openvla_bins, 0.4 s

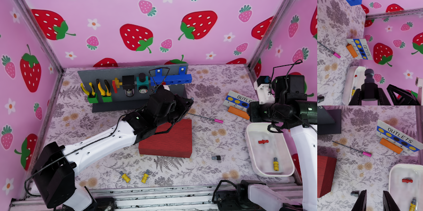R 342 20 706, -4 0 100, 100 -3 4, 24. L 115 -5 729, 73 -26 63, 38 -62 -69, 20. Camera 874, 1 -55 -84

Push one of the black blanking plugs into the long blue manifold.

128 128 128 127 127 128 66 126 122 152 162 45 158 0
